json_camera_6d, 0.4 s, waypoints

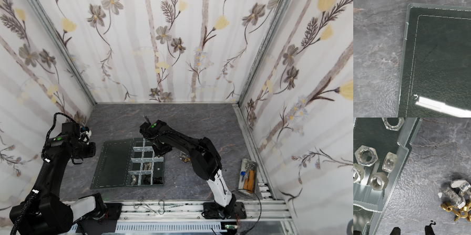R -56 189 857, 17 53 83, 88 -47 12, 20. L -438 182 793, -5 36 93, 99 -13 10, 20. Camera 887, 0 -64 -77
{"right": {"position": [-0.056, 0.189, 0.857], "rotation": [-0.450, -0.712, 0.539, 0.877, -0.466, 0.116], "gripper": 0.020}, "left": {"position": [-0.438, 0.182, 0.793], "rotation": [-0.157, -0.925, 0.346, 0.986, -0.130, 0.101], "gripper": 0.020}}

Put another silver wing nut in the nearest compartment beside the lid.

{"right": {"position": [0.029, 0.169, 0.890], "rotation": [-0.866, -0.369, 0.338, 0.498, -0.692, 0.522], "gripper": 0.020}, "left": {"position": [-0.438, 0.182, 0.794], "rotation": [-0.158, -0.925, 0.346, 0.986, -0.130, 0.102], "gripper": 0.020}}
